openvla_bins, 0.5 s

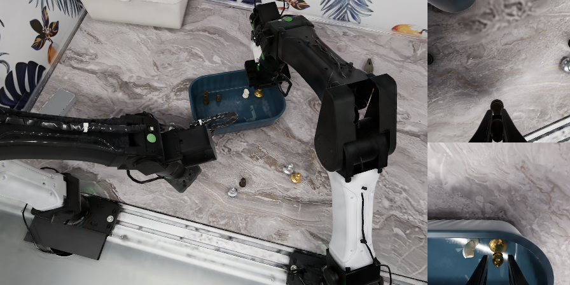R 128 -157 799, -3 21 98, 98 -17 6, 23. L -71 68 693, 15 23 96, 75 61 -27, 12. Camera 722, -1 -40 -92

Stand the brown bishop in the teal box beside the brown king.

174 130 99 129 135 146 64 143 75 115 128 111 88 0
